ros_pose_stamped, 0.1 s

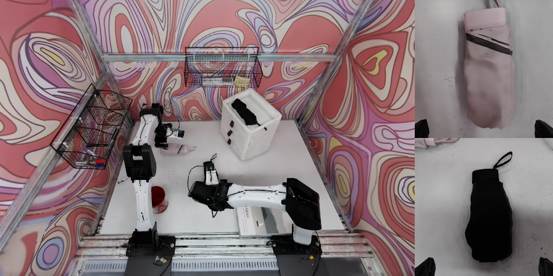R 242 50 104, 74 5 -67, 8 -100 2, 88. L 495 285 104, 17 -16 -97, -98 9 -19, 88. Camera -131 68 882, 64 0 -77, -1 -100 0
right_pose: {position: {x: 0.2417, y: 0.0499, z: 0.1038}, orientation: {x: -0.912, y: -0.041, z: -0.408, w: 0.009}}
right_gripper: {position: 0.0880}
left_pose: {position: {x: 0.4949, y: 0.2845, z: 0.1040}, orientation: {x: -0.665, y: 0.737, z: -0.118, w: 0.011}}
left_gripper: {position: 0.0884}

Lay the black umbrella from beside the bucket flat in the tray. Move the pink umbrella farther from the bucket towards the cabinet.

right_pose: {position: {x: 0.2668, y: 0.0491, z: 0.0670}, orientation: {x: -0.913, y: -0.048, z: -0.405, w: 0.009}}
right_gripper: {position: 0.0892}
left_pose: {position: {x: 0.4989, y: 0.2771, z: 0.0608}, orientation: {x: -0.682, y: 0.724, z: -0.108, w: 0.009}}
left_gripper: {position: 0.0892}
